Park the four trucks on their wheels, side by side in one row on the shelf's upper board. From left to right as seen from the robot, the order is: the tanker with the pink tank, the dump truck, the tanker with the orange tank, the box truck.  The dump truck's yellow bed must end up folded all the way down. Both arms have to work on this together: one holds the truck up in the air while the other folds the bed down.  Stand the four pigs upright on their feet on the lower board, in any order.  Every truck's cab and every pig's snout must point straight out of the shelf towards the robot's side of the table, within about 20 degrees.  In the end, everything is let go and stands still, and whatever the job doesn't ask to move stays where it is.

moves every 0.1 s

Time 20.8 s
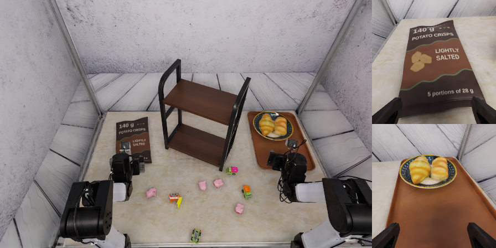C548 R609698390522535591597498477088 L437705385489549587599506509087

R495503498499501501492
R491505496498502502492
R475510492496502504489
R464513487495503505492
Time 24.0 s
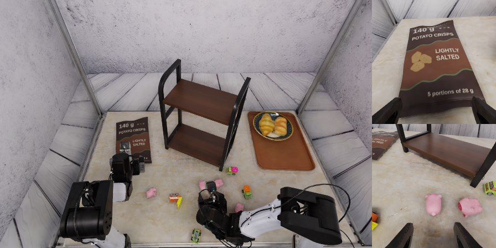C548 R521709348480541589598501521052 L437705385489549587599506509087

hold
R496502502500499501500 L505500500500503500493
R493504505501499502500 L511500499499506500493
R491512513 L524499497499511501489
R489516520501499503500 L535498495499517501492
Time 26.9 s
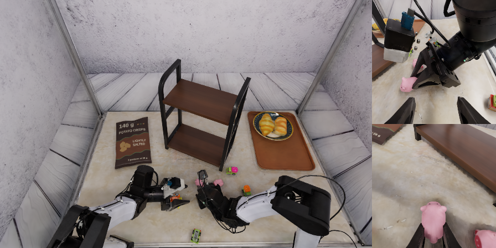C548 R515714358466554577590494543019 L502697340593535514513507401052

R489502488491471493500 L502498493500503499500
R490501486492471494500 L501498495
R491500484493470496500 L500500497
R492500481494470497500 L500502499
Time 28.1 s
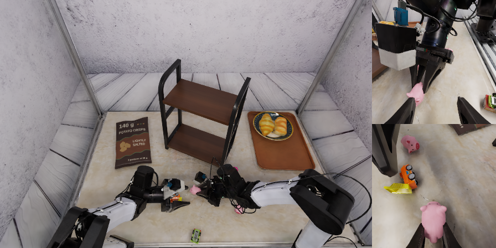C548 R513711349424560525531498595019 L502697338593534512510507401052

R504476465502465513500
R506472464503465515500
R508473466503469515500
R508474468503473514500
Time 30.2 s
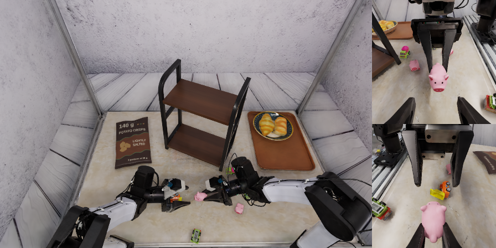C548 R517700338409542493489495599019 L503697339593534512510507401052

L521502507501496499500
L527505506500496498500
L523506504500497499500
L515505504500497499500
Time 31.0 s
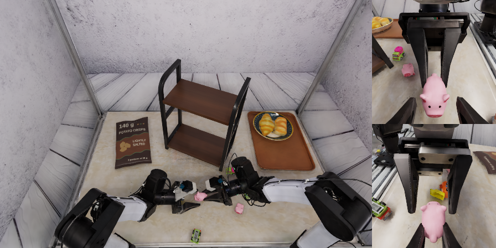C548 R517700338409542493490495599019 L512701338593536512511505401049

L500498502501499499493
L500498502501499499495
L500498501500499499472
L500499501500500499475
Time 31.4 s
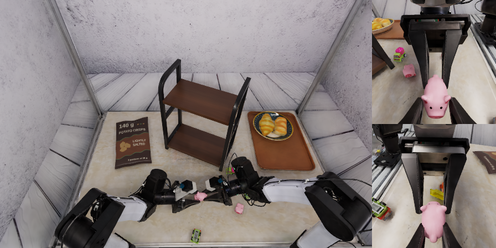C548 R517700338409542493490495599019 L512701339593535513511505401026

L500500500500500500487
L500500500
R500500500500500500528
R500500500500500500528
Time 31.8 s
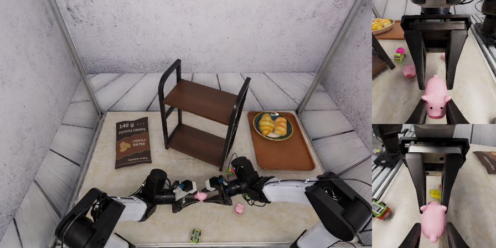C548 R517700338409542493490495599039 L512700339593535513512506401021

R500500500500500500515
hold
R502500499499499499500
R505501497
R513500497497499498500 L499500500
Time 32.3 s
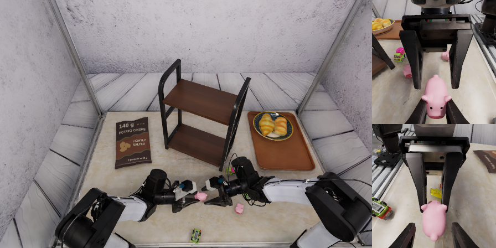C548 R518700338410542493490496599047 L512701339593535513512505401021

R520498497496500497500 L499500501500499500500
R528498498491503493500 L500501510500495501500
R532499498487507489500 L501501518500491502500
R534501498480513484500 L502502537499482504500
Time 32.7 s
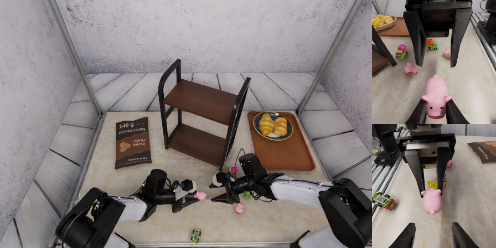C548 R526697340412547496497502600047 L512702341591537516516504401021

R536504499475518480500 L504500553499475504500
R539507497471523475500 L506496569500468504500
R542509495469526472500 L505494579501462503500
R546508490468528471500 L503491581502459500500
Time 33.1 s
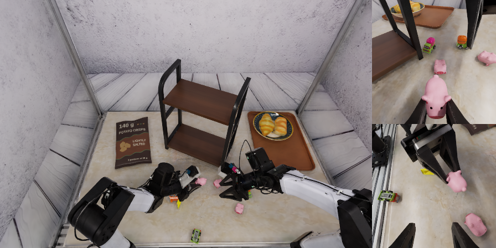C548 R535694343422562503521522595047 L514704358581544539542504409021

R549506486469529471500 L501489580503458498500
R549505485471529471500 L498487574504459496500
R547504486473529471500 L496485570505460494500
R541507492476528473500 L495484562506463492500
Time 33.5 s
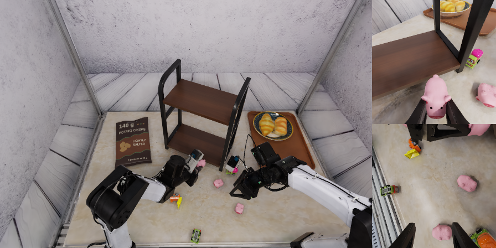C548 R546693342440580505552533579047 L515703377562544565571504430021

R538510497478527474500 L496485556506466491500
R532516503480525475500 L499489549506472491500
R528520508481524475500 L503491544506478492500
R526522509483523476500 L506496537506485493500
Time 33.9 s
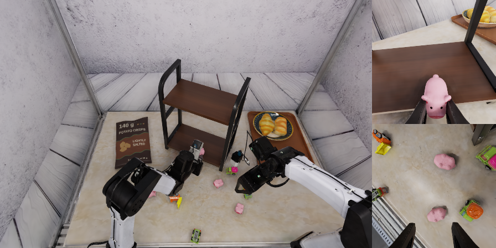C548 R553695346459591504575531558047 L516704390546540580586503449021

R525520508485522476500 L508500531505491495500
R525518507487521476500 L508500523504494496500
R525517507488520476500 L507498517504496497500
R524517507489519476500 L504493512504497497500
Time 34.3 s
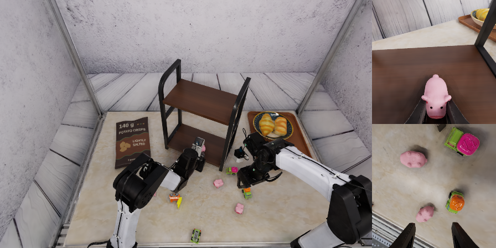C548 R558699352478598501591520537047 L518707396542539582588502453021

R523516506490518477500 L503492509504498497500
R521515504491515479500 L502491508504498497500
R519513502492513481500 L502492507504498497500
R514511500493508485500 L502491507504498497500
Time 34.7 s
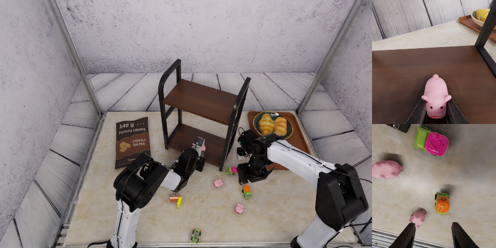C548 R562702356492600498597508521047 L518707396542539582588502453021

R510509498494505488500 L502492507504498497500
R508507495495502491500 L501493506503498497500
R507506494495500493500 L501495504502498498500
R507505493495499494500 L500497502
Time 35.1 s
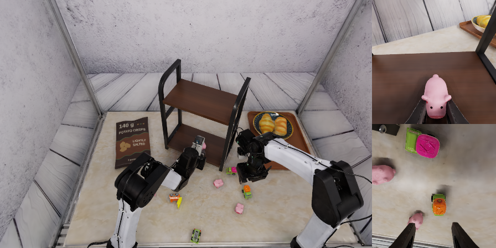C548 R563703356496600498598504518047 L518705398542535584589501455021

R507505494495499494500
R506505494495499494500
R505505494496499495500
R504503495497499497500
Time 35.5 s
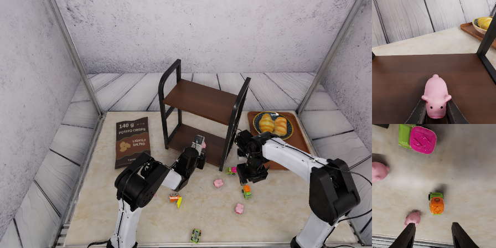C548 R564704355500600494598501518047 L518705398541534584590501456021

R503501497
R502501499
R500501500
hold
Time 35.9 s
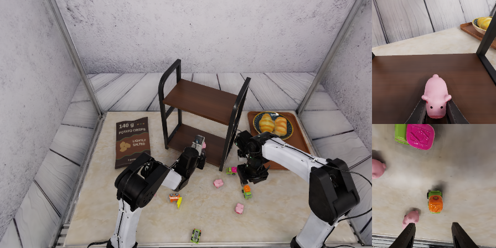C548 R564705355502600493598500519047 L518705398541534584590501456021

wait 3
R499504504502499501500 L500502500501501499500
R498508507503497502500 L501502501502501498500
R499518507503496502500 L501506500502501497500
R500528506502495501500 L500509499502501497500
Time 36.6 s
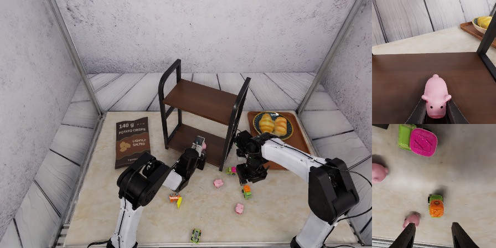C548 R564707356501600495598500521047 L519706398542534584590501455021

R501533501500496500500 L499509498
R501532499 L498509497500500499500
R502523499 L497506497
R502516499501499500500 L498503497
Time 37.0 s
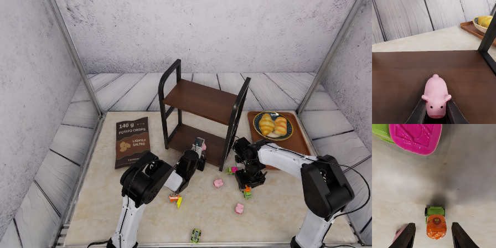C548 R564715355502600493597500523047 L519708398542533585590500456021

R501509500 L498503497500501500527
R501507500 L498503497499501500527
R502506498500500500493 L498503497499501500515
R502505498500500500493 L498504497
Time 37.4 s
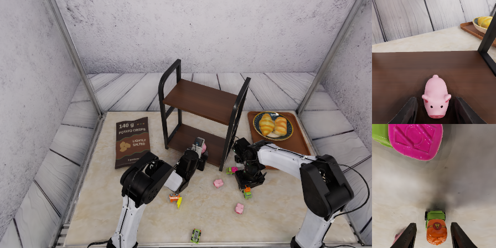C548 R564716355501600494597500523042 L519708398542533585590500456047

R502505497499500500492 L497503495
R502505497499499500495 L496501495
R502504498499499500475 L494496492
R501503499500500500477 L492492489500499500500
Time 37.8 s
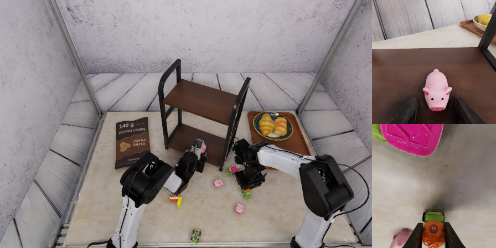C548 R564717355502600493597500523025 L518710397542533585590500455047

R501501499500500500488 L491488481500498502500
R501501499499500500491 L491484476500497504500
R502497497499500500491 L499478467501496508500
R502493496498500499491 L504472463503494511500
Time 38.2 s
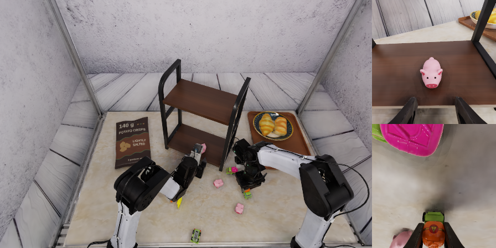C548 R564717355502600493597500523024 L517707388540535584590503456047

R503483495498501500490 L511467454506493515500
R504474495497502501490 L514467448508492519500
R506461501499507506490 L514466446510492522500
R507451507502512510490 L512464447511492524500
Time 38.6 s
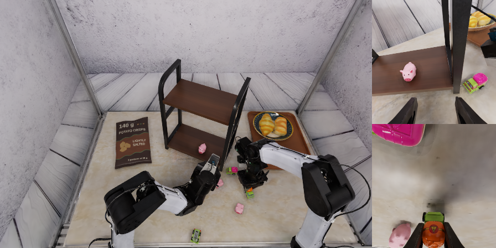C548 R567713354501600490598501519024 L528696369537533587588519456047

R505445512505520516490 L512456451514491524500
R500443513506525520490 L516446454516491523500
R484443514505529523490 L517443460516492519500
R469441514504532524490 L513445465514493516500
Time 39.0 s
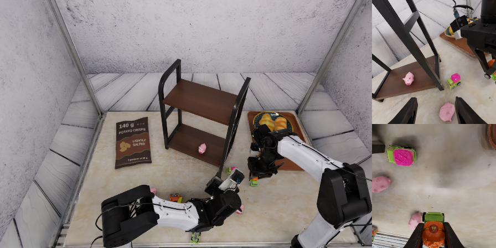C548 R569699361484599499599516495024 L540683351532526591583539460047

R451439512502530525490 L504458477510494511500
R440437508500528526490 L500467485507496507500
R440441501498522524490 L495477494504496504500
R447445497498517522490 L493481498503497503500
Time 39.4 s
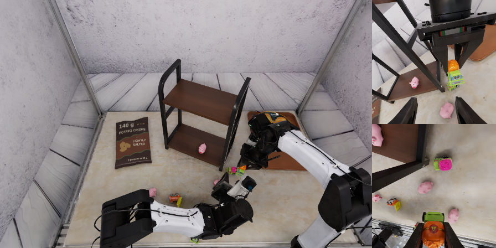C548 R554685364465593506590535473024 L543677346529522593581546463047

R463456496499511516490 L494482500503497502500
R474464496500507512490 L495483500502498501500
R484472496501504508490 L495483500502498500500
R489477496502503507490 L496483500
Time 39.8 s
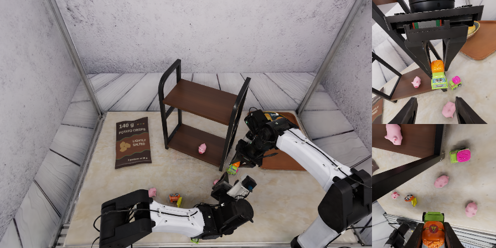C548 R548680364458591506585541466024 L542676346528522593580548465047

R492479497502501506490 L496484500
R492480497503501505490 L498490500
R493480497503500505490 L499497500
R493480498503500505490 L500502500
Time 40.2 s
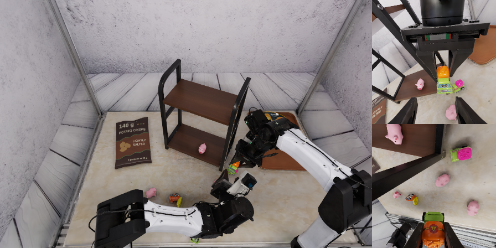C548 R548678364457590507584542465024 L541672346527520594581548466047

R494482498503500504490 L500503500
R495487499502500503490
R497495499
hold
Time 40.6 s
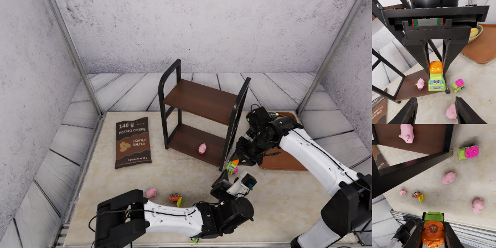C548 R546674363454588509582546466024 L541672346527520594581548466047

R500502500
R500502501
R500502501
R500502501
R500502501
R500502501
R500502501
R500502501
R500502501
R500502501 L503500503501499501500
R500502501 L504500506502498503500
R500502501 L508501514503498503500
L510501522503497504500
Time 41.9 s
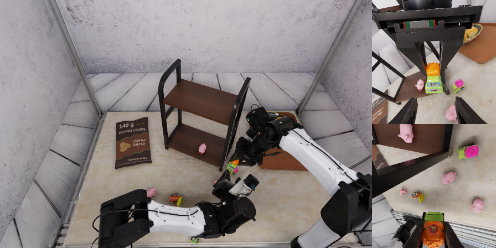C548 R546674363454588509582546466024 L543673347527520594580551467047

L509501525503497502500
L506501528502497501500
L504500522
L504500516
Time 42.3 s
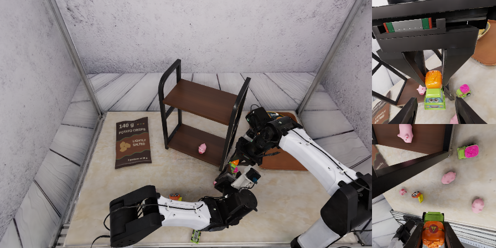C548 R546674363454588508582546466024 L544674353523519595579553470047

L503499510
L502499507
L502500506500500499495
L501500506500499499495
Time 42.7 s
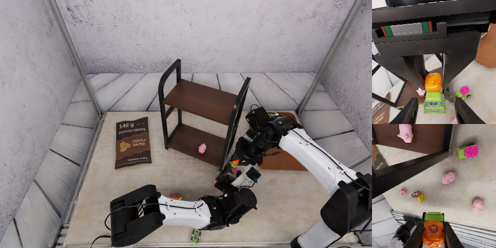C548 R546674363454588508582546466024 L545674354524518595579553470044

L501500506500499499492
L501500506500499499495
L501500505500500500475
L501500503500500500478
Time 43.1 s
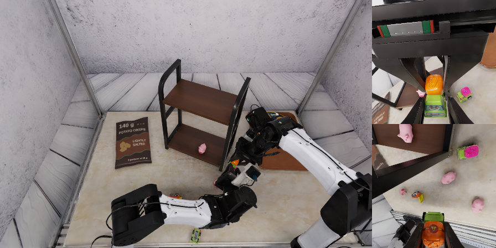C548 R546674363454588509582546466024 L545674355523518596580553471026

L501500501500500500488
L501500500499500500492
R500500500500500500517 L501500500499500500492
R500500500500500500517 L501500500499501500492
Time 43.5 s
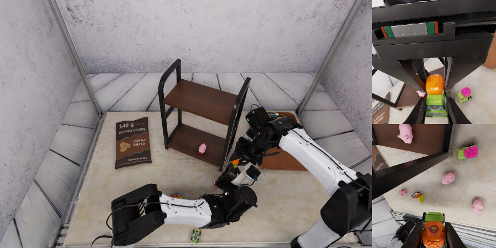C548 R546674363454589509582546466033 L545674356523518596580552471024

R500500499500500500512
L497503500499499501490
L493504494
L489504488499497501490
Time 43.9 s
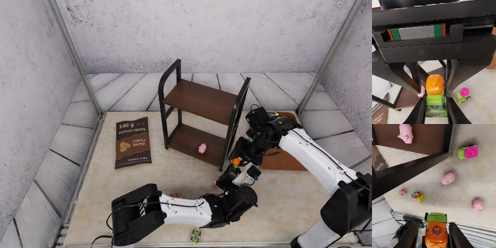C548 R546674364454588509582546466039 L545674356523519595580552470024

R502499497 L482504473499497501490
R503497496499499499500 L475504460499497501490
R507492494 L472495458498500500490
R510486492499497499500 L470486466497501498490
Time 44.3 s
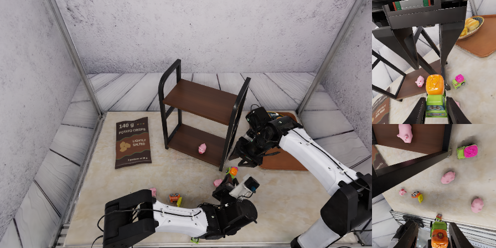C548 R547674363455589508582545466039 L542676345525522594578553467024

R512483489501493498500 L471474493494501495490
R513484485502489497500 L474470513491502494490
R512492477504483496500 L475464531490503492490
R510498470506478495500 L477457542490504491490
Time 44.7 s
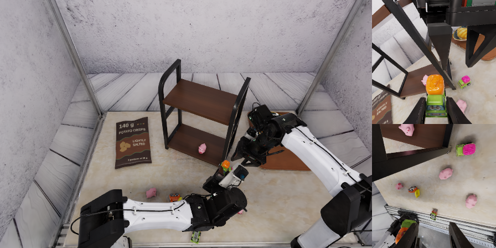C548 R548671360456589505586544475039 L533666351526528593582544464024

R508507463507474494509 L475448541491505489490
R507515458507471492508 L472443537492507488490
R507521456506468492512 L467441528494508488490
R508523458506468492508 L464441523496509488490
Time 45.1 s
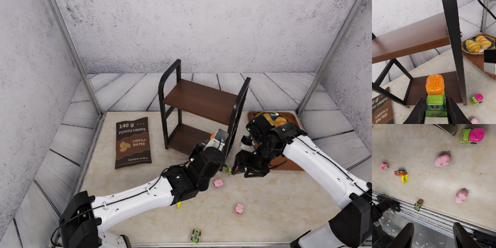C548 R549676348460592498592540502052 L522647366530529591588528462024

R509523459506467492512 L470443520498510487490
R508523460507466493509 L476445521499510486490
R498522466508464493513 L492453529499509485490
R489523472508463493508 L504459536499509484490
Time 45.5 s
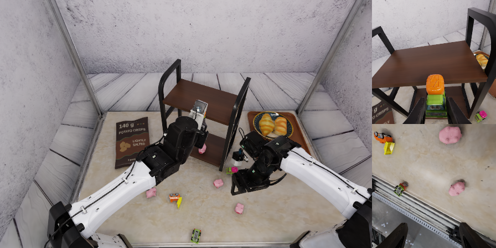C548 R548683335469594490588533534068 L512629378537523590590514460024

R469523478508462494512 L517476544498508485490
R456526482507462493508 L523494549497507488490
R445530480506462493505 L522506541498505492490
R438527480508463495500 L519505532501504493490
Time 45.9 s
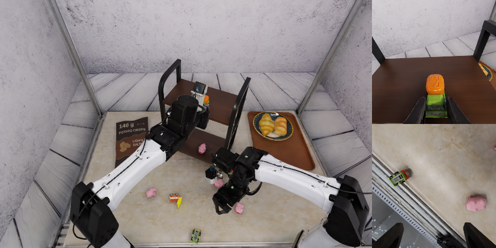C548 R532692325481597483568525569078 L516631394541526588590504457024

R440525475508465497500 L512497518503503495490
R443525470508467497500 L508490511504502495490
R455524470506473497500 L505489505504501496490
R465522472505477497500 L504489502504501496490
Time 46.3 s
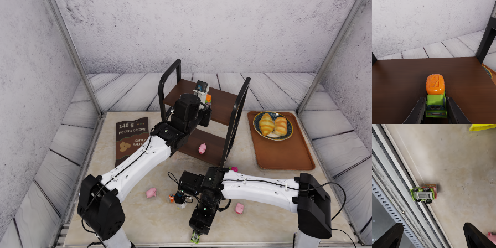C548 R513701312489598483540520589078 L518632398542525587590503456024

R479516481504485498500 L503488501504501497490
R488510488503490498500 L502489501504501497490
R496504496502494499500 L502489501503501497490
R499501501502497499500 L502489501503500497490
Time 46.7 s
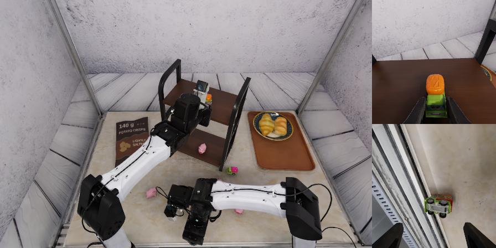C548 R508705307492598484531518593078 L518632398543524587589502455024

R502501502 L502491501503500497490
R502501502 L501493501502500498490
R502501502 L501496500
R503501501
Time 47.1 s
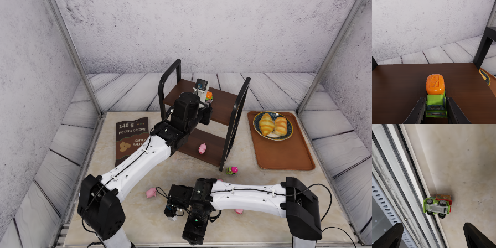C548 R508705308492599485531517594078 L519630399543522587589501455024

R502500501
R502501501
hold
R503501499
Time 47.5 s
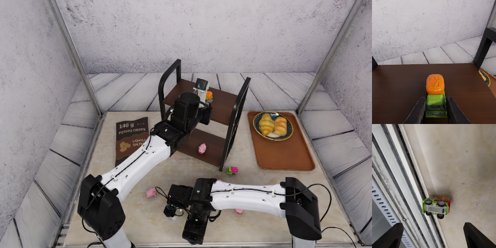C548 R508705308492599486530516594078 L519629399543521588589501455024

R502500499
R502500499
hold
hold
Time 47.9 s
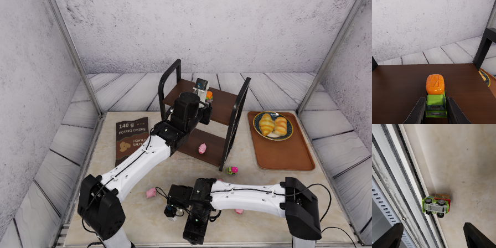C548 R509705308493599486530516594078 L519629399543521588589501455024

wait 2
R498504501 L500503500502501499490
R495508501500501502500 L499505500503501498490
R495518501 L498511500503501499490
R495526500501502503500 L496516499
R499532497 L495510498501500500490
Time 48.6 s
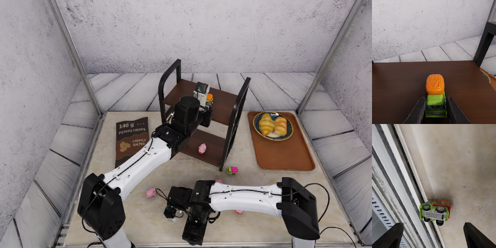C548 R508709308492599486530516594078 L520633399544519587589501455024

R500532496500502500500 L494503498
R499524497 L494504497499500501519
R499517498500502500500 L494504497499500501519
R500510499 L494504497499500501513
